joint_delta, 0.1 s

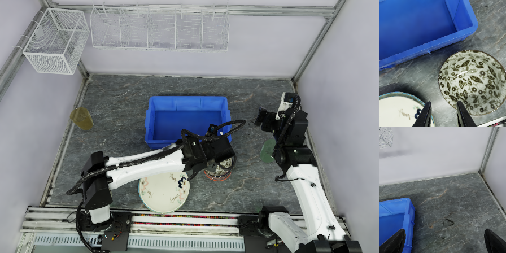R joints 1 58 47 -13 4 8, 354 -311 265, 91 -6 -41, -11 -99 -11, 94. L joints -69 107 96 -59 -22 -46, 209 -69 176, 44 -15 -88, -34 -94 0, 30. Camera -104 -15 930, 50 1 -86, 3 -100 1

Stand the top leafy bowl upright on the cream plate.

L477566608415531490499
